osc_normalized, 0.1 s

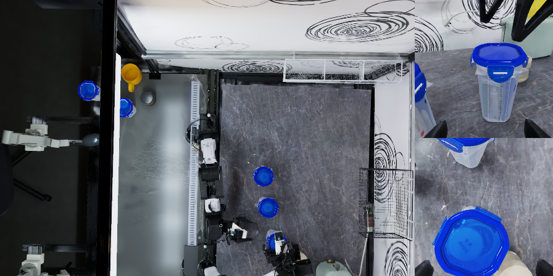R 322 -164 191, 3 34 -94, 97 22 11, 93. L 201 -116 120, 98 -18 -10, -18 -98 -2, 73. Camera 23 256 2016, -1 2 -100, 100 2 -1

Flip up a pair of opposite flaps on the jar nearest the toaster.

[0.001, -0.002, -0.005, 0.001, -0.014, 0.082, -1.00, 0.000, 0.000, 0.000, 0.000, 0.000, 0.000, -0.54]
